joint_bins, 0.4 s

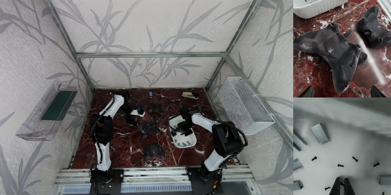R joints 14 101 58 -50 -7 -100, 263 -212 22, -8 11 -99, 92 40 -3, 5. L joints -13 118 100 -83 40 102, 323 114 140, -29 -59 -76, -92 40 4, 76. Camera -82 64 912, 62 -2 -79, -2 -100 0

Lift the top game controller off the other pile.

128 124 123 134 129 167 0 111 139 142 122 116 135 210
